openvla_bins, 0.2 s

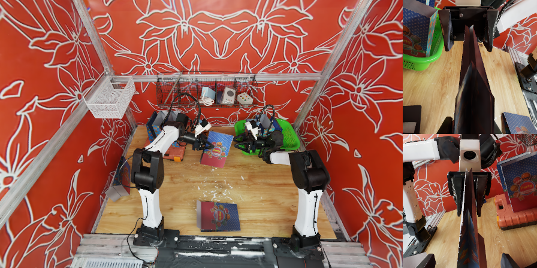R 170 42 841, -100 0 -4, -3 -43 90, 63. L 48 54 841, 94 30 17, 2 43 -90, 30. Camera 881, -2 -67 -74

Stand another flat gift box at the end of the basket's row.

117 131 129 128 128 127 173 128 128 128 128 128 128 71
